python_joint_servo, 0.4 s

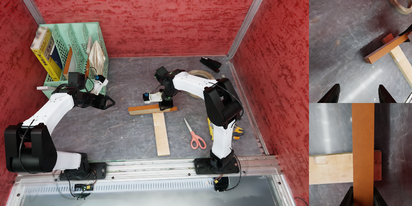R joints 34 111 80 -53 -12 -55, 303 -68 67, -1 21 -98, 100 0 -1, 22. L joints -2 77 50 -37 35 14, 297 196 141, 34 -58 -74, -50 -78 38, 55. Camera -164 -1 848, 53 -3 -85, -4 -100 1
right.servo_j([0.589, 1.933, 1.402, -0.918, -0.201, -0.965])
right.gripper.move(0.022)
left.servo_j([-0.034, 1.345, 0.879, -0.640, 0.609, 0.241])
left.gripper.move(0.055)

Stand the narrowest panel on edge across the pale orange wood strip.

right.servo_j([0.589, 1.935, 1.402, -0.911, -0.201, -0.966])
right.gripper.move(0.061)
left.servo_j([-0.034, 1.345, 0.879, -0.638, 0.609, 0.241])
left.gripper.move(0.054)
